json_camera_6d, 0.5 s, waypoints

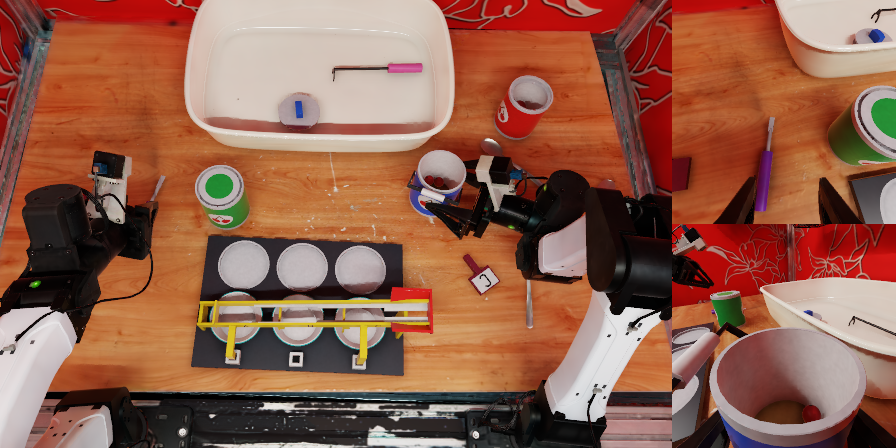R 173 -61 884, -92 -35 18, 40 -82 40, 76. L -298 -27 810, 13 -46 88, 98 18 -5, 40. Camera 860, 3 -37 -93
{"right": {"position": [0.173, -0.061, 0.884], "rotation": [-0.005, -0.441, -0.897, 0.396, -0.825, 0.403], "gripper": 0.076}, "left": {"position": [-0.298, -0.027, 0.810], "rotation": [0.139, -0.867, -0.478, 0.982, 0.184, -0.047], "gripper": 0.040}}

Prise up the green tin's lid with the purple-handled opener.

{"right": {"position": [0.172, -0.054, 0.897], "rotation": [-0.009, -0.411, -0.912, 0.382, -0.844, 0.376], "gripper": 0.035}, "left": {"position": [-0.321, 0.005, 0.832], "rotation": [0.195, -0.815, -0.546, 0.958, 0.278, -0.071], "gripper": 0.041}}
